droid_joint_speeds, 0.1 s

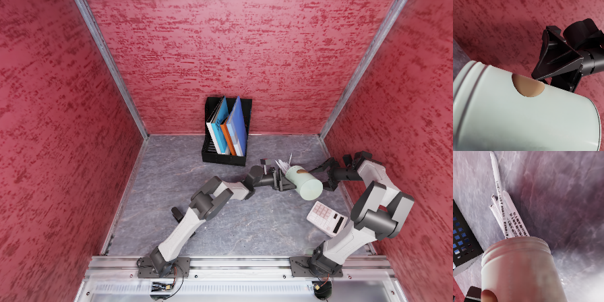R joints -30 103 76 -53 -41 24, 340 -359 133, 45 50 -73, -59 -44 -67, 73. L joints -49 143 92 54 34 -53, 316 -252 106, 12 -99 3, -62 -5 79, 70. Camera -103 61 880, 63 -1 -77, 0 -100 1

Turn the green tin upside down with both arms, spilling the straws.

[-0.42, -0.64, -0.79, 0.07, -0.13, -0.27, 0.03, -0.23, -0.23, -0.48, 0.22, -0.08, 0.14, 0.04]
